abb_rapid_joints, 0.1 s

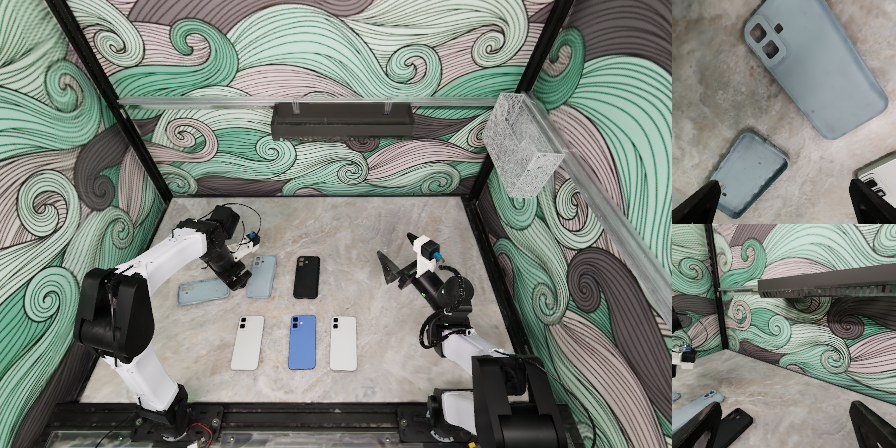R joints 1 73 17 66 -33 7, 335 -205 248, 81 57 16, 57 -82 -1, 92. L joints -13 102 76 -55 -4 28, 353 236 89, 18 3 -98, -64 -75 -14, 92. Camera -133 -63 885, 65 0 -76, 0 -100 0
T_ROB_R: MoveAbsJ [1.2,72.6,16.8,65.8,-33.3,6.7], vmax, fine, tool0;
T_ROB_R: g_MoveTo 91.7;
T_ROB_L: MoveAbsJ [-12.5,101.9,75.8,-54.7,-3.8,28.3], vmax, fine, tool0;
T_ROB_L: g_MoveTo 92.4;

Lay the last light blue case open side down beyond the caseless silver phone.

T_ROB_R: g_MoveTo 93.0;
T_ROB_L: MoveAbsJ [-1.3,97.3,70.3,-52.5,-1.6,64.5], vmax, fine, tool0;
T_ROB_L: g_MoveTo 92.5;
